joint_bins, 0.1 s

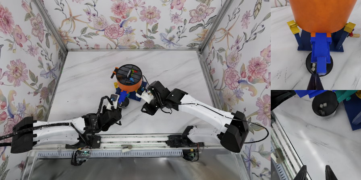R joints 49 68 52 -44 -16 3, 153 -54 147, 9 53 -84, 78 -56 -27, 29. L joints -73 55 24 -13 -45 -33, 189 104 129, 83 -26 -49, -31 -95 -2, 0. Camera -159 4 903, 50 -1 -87, -1 -100 0

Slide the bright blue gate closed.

128 128 128 128 128 128 82 130 130 129 130 129 129 0
